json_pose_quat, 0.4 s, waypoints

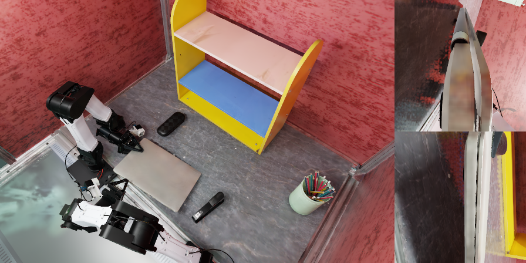R 2 97 100, 88 23 -41, 44 -9 89, 63. L 157 186 64, 22 -95 -20, 28 -14 95, 15. Camera -75 -336 1007, 42 36 -84, 65 -76 0
{"right": {"position": [0.002, 0.097, 0.100], "rotation": [0.289, 0.576, 0.611, 0.460], "gripper": 0.063}, "left": {"position": [0.157, 0.186, 0.064], "rotation": [0.631, 0.755, 0.179, -0.004], "gripper": 0.015}}

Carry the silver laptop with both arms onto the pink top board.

{"right": {"position": [0.006, 0.108, 0.106], "rotation": [0.321, 0.535, 0.598, 0.503], "gripper": 0.064}, "left": {"position": [0.159, 0.186, 0.071], "rotation": [0.642, 0.739, 0.205, -0.017], "gripper": 0.000}}
